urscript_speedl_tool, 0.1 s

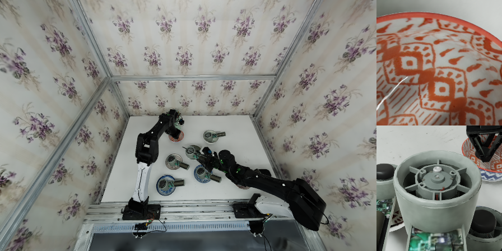R 76 732 375, -75 40 53, 56 -7 83, 36. L -90 830 596, 16 98 14, 79 -4 -61, 31. Camera 896, 0 76 65, 100 -1 0

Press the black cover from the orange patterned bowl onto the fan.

speedl(in_tool([0.004, -0.005, -0.001, 0.00, 0.00, 0.00]), a=5) # right
rq_move(255) # right
speedl(in_tool([0.013, -0.001, -0.041, 0.02, 0.06, 0.00]), a=5) # left
rq_move(255) # left
